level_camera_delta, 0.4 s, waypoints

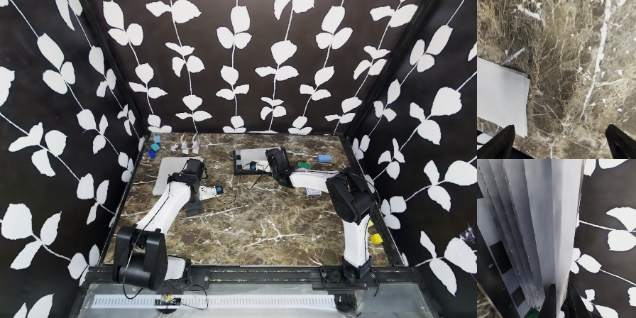R 181 803 632, 2 54 84, -5 -84 54, 12. L -167 782 400, -9 96 26, 23 28 -93, 92. Camera 885, 1 79 62, 100 -2 0

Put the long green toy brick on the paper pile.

R500499499499500500499 L500500500500500500501
